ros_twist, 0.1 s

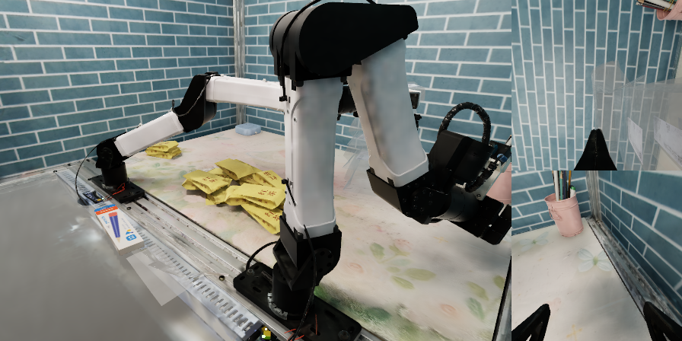R 347 -468 96, 89 -25 -37, -31 -95 -10, 92. L 466 -233 271, 97 -25 2, 1 -4 -100, 1. Camera -292 -502 377, 67 63 -39, 68 -73 0

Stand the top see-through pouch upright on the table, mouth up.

right_twist: {linear: {x: 0.000, y: 0.000, z: 0.000}, angular: {x: 0.00, y: 0.00, z: 0.00}}
right_gripper: {position: 0.092}
left_twist: {linear: {x: 0.013, y: 0.099, z: 0.029}, angular: {x: -0.32, y: 0.21, z: 0.34}}
left_gripper: {position: 0.000}
